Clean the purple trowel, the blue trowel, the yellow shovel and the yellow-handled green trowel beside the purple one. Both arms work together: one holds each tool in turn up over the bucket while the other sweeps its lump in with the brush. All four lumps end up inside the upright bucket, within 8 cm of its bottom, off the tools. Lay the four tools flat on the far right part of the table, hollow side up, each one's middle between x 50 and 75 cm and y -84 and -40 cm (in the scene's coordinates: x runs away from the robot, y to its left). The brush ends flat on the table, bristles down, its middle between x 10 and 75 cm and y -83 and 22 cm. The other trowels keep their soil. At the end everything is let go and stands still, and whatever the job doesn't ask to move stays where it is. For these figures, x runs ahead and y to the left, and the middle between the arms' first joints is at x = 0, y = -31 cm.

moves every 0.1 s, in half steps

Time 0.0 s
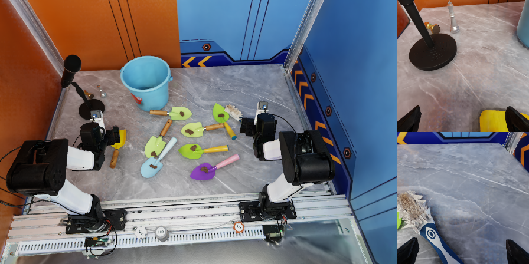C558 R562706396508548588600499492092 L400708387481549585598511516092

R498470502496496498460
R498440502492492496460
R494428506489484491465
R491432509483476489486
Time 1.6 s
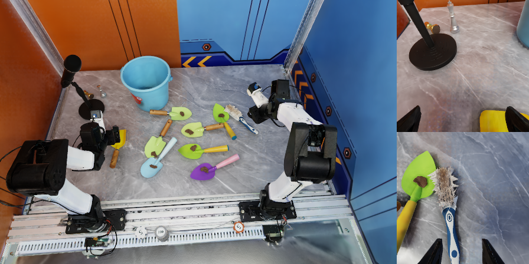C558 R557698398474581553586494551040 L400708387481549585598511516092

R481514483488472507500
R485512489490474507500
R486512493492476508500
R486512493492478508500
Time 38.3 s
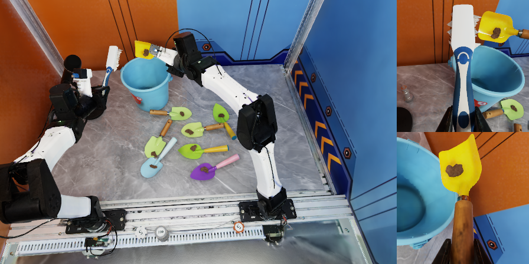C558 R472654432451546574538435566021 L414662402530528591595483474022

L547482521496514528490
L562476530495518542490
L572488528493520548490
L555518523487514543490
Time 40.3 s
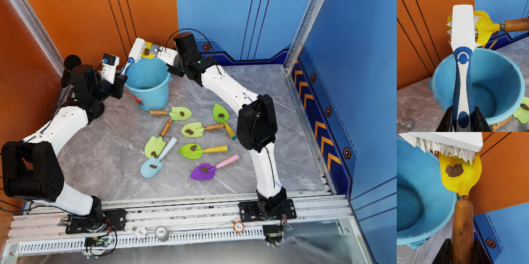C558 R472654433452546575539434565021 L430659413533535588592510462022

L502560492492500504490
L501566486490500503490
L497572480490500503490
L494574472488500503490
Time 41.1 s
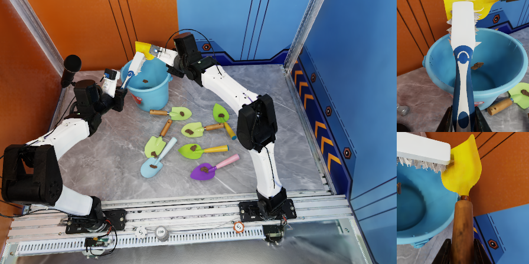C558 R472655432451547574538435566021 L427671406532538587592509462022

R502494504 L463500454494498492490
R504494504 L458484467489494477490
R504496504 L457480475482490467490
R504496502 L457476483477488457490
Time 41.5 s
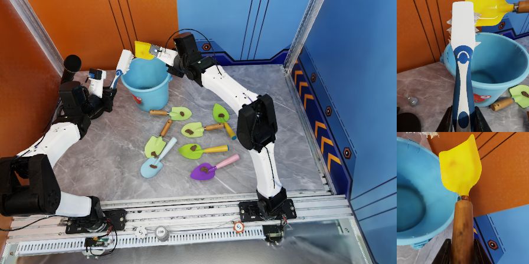C558 R471655432451546574538435566021 L418666403530536589595500468022

R502496502 L457464489475486452490
R502496502 L475470488482492463490
R504496502 L495488486485498475490
R504496502 L513510483487504485490
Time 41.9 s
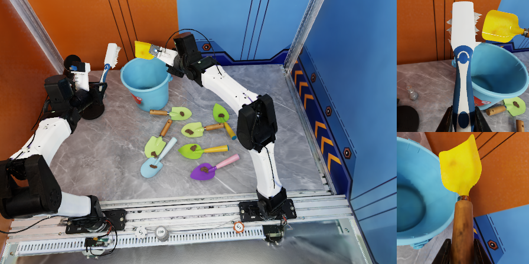C558 R471655432451546574538435566021 L412660404530535589595484474022

R502496502 L513514487489504491490
L511508489492502496490
L509506491494502496490
L506502492
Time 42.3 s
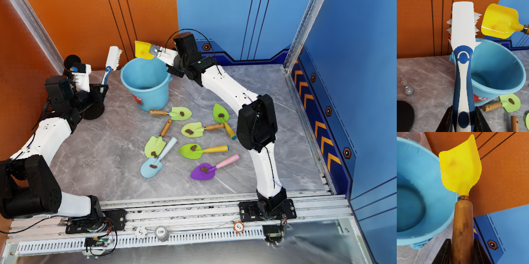C558 R472655432451546574538435566021 L413662403532538587595480474022

L504500494
L504498496
hold
hold
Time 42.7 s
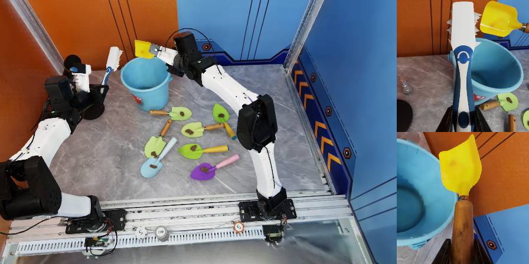C558 R472654432451546574538435565021 L413662402532538587594479474022

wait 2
R527490492
R553480483
R572470472498500500490
R594464474498506508490 L506496498494496504490
R598458476497510516490 L512492497486492505490
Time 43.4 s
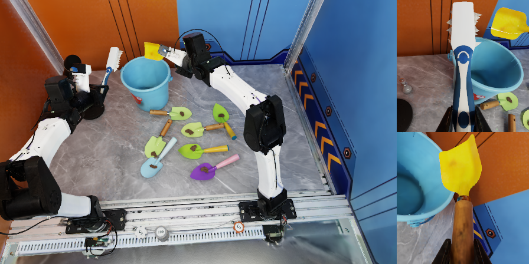C558 R482654431455549575539436566021 L414662402532539586594479474022

R580468477497508516490 L514488497484490505490
R571490486493512522490 L512488495482486505490
R569508492490514525490 L507498490478484507490
R569518492488516525490 L503506490476482507490
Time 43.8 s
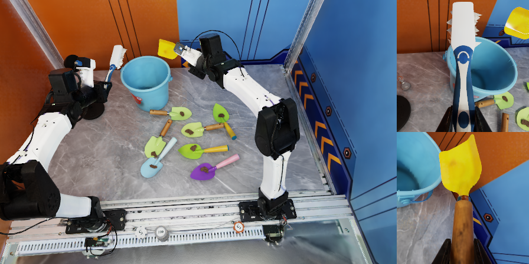C558 R495656430458549576549441565021 L418658401529545584595480478022

R574516496488518527490 L496508492480486505490
R574508496490520529490 L490514493486488503490
R570504496492520532490 L488518495490490503490
R572506496490520531490 L490516499494492502490
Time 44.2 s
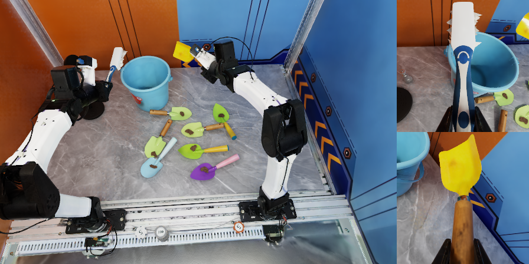C558 R508663432463551577562451562021 L418658401525550583596480482022

R572510498490520533490 L490510501496494502490
R568510496490520531490 L494508502
R570514496490520531490 L494508502
R570514496490520531490 L496506502
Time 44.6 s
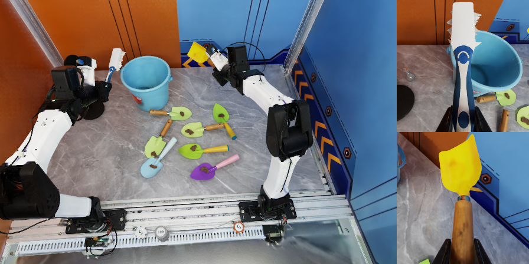C558 R520669434468553578575463556021 L417658400524551583597480485022

R566512496490520531490 L498504502
R568514496490522531490 L500504502
R568516494490520531490 L500504502
R564518494490520529490 L500504502
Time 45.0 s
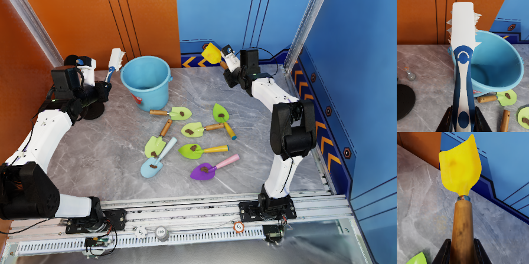C558 R533674435472555579585476547021 L417659400523552583597481485022

R568522496490520529490
R568524498490520529490
R564530498488518529490
R566540498486520529490 L502504500
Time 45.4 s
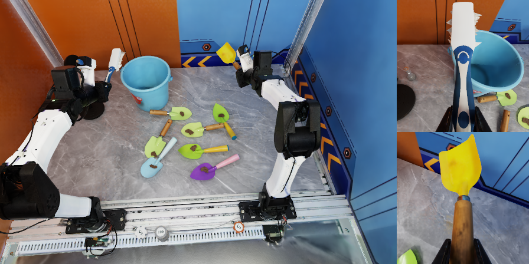C558 R546676437476555580593488536021 L417659400523552582597481485022

R564552498482520529490
R560562498480518529490
R564570496478518529490
R566568496478520529490
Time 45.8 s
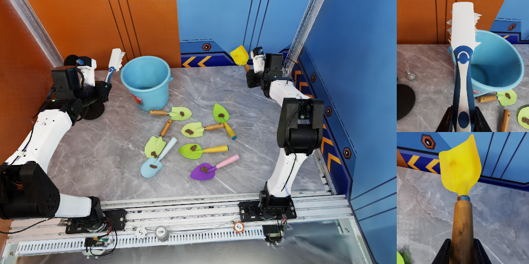C558 R558682438480558579597500524021 L417659400523552582597481485022

R562560498480520529490
R562556500482520529490
R562552502482520531490
R562544504484518529490
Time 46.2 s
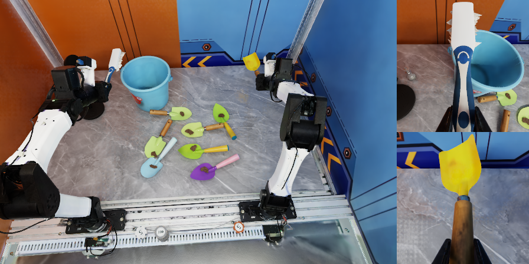C558 R570691439484562577599513511021 L417659400523552582597481485022

R564544504484520529490
R564548502482520529490
R554550499482518529490
R550560499482516529490
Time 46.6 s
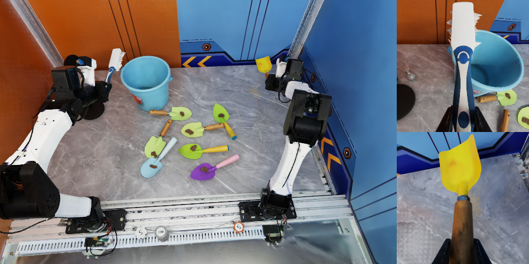C558 R582697441487565575597523498021 L417659400523552582597481485022

R544564497482514527490
R528552496485510523490
R516552495487506519490
R504548496491504515490
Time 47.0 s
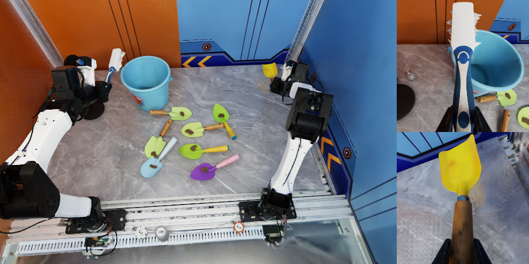C558 R588704442487568572595530489021 L417659400523552582597481485022

R500546498493502514490
R500538498495500512490
R500530500497500510490
R498524502500498508490
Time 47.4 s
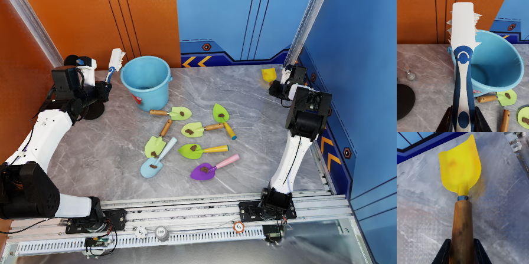C558 R589710442486570570594532486021 L417659400523552582597481485022

R496520504502498506490
R496522502502498506490
R494524502502498506490
R494526500500498506490
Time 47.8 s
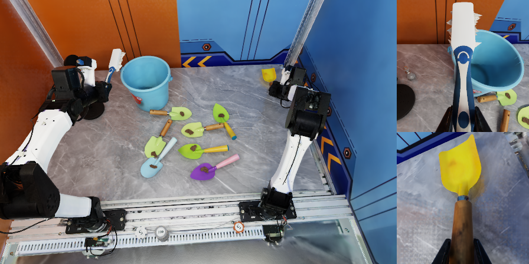C558 R589712443486569571594532487021 L417659400523552582597481485022

R492528498500498508490
R492526494498496508490
R492520494498496506490
R492514492498496506490
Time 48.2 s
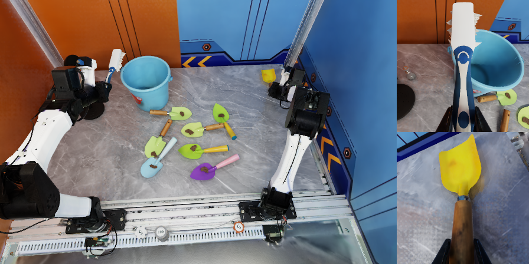C558 R589714443486569571594533487021 L417659400523552582597481485022

R492512494498498506490
R492512494498498506490
R492512492498498506490
R492512494498498506490
R494512494
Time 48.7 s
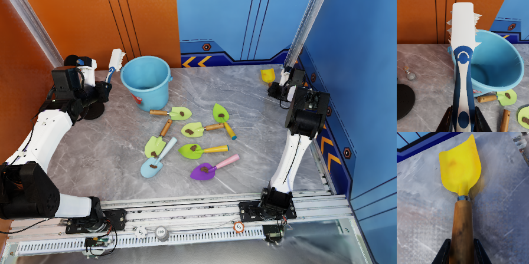C558 R588714444485568571593534488021 L417659400523552582597481485022

R496512492
R498510492
R500508494
R500506496
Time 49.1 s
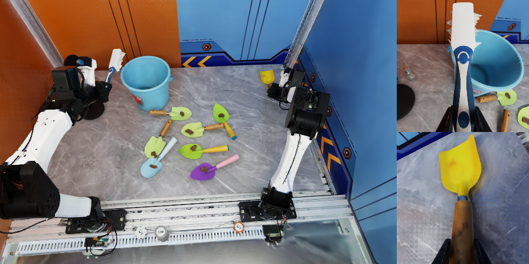C558 R588715443484569571593535487021 L417659400523552582597481485022

hold
hold
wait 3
R500500500500500500523
R500500500500500500523
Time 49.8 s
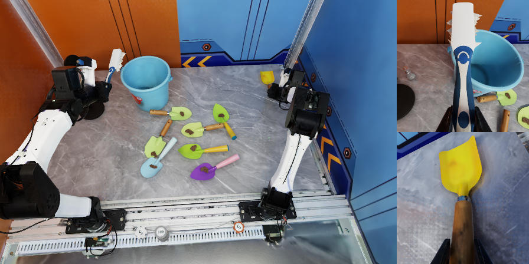C558 R588715443484569571593535487033 L417659400523552582597481485022

R502500498500500500520
hold
R500504496
R498502496
R501468484
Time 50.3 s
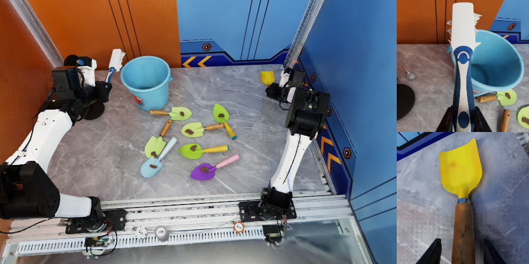C558 R588715443484569571593535488043 L417659400523552582597480485022

R502434472
R495408458500492496500
R487380451504486492500
R469380448509474489500
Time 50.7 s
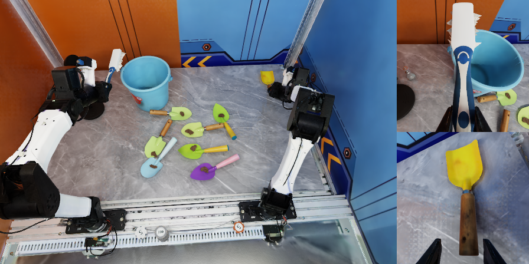C558 R588706437482570570593535489043 L417659400523552582597480485022

R455400441507464488500
R442436430503456488500
R434456424501450486500
R429466420501446486500
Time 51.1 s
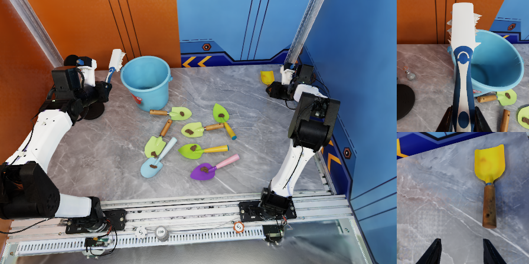C558 R581698428473570567595530507043 L417659400523552582597480485022

R427466421505442484500
R425466423507442484500
R423470423509440485500
R419474423507440486500
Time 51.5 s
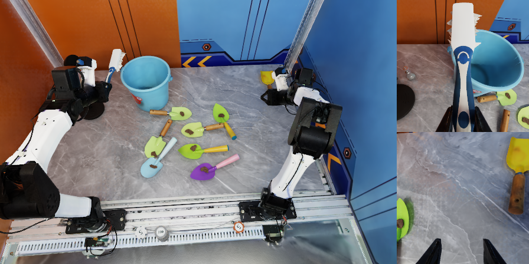C558 R573696417462571559592524531043 L417659400523552582597480485022

R417478423507438486500
R419480421507438486500
R419482417507438486500
R419484415507440486500
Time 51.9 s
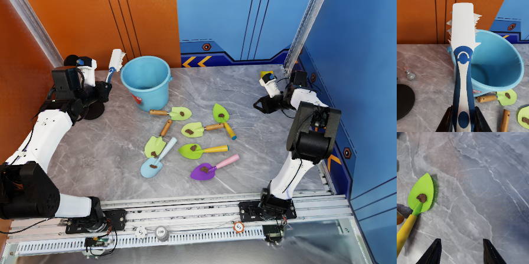C558 R563696407452573549582518555043 L417659400523552582597480485022

R419484413507440488500
R421486413507440488500
R425486413505440488500
R425488411505440488500
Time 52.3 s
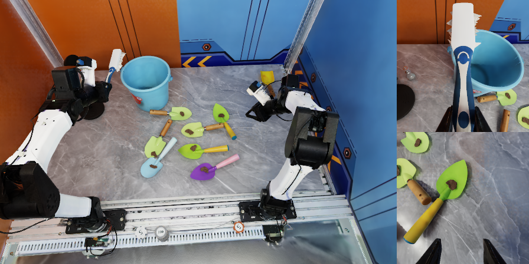C558 R553696397445575536565511575043 L417659400523552582597480485022

R425488409505440490500
R428492405503442490500
R430492406503442490500
R432496406503442490500
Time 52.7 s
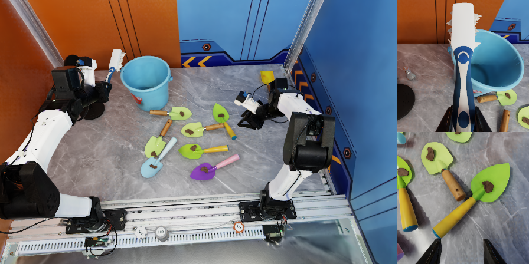C558 R542697386441578522542506591043 L417659400523552582597480485022

R436500406503444488500
R443506410503446488500
R453508419501452488500
R464506430501460488500
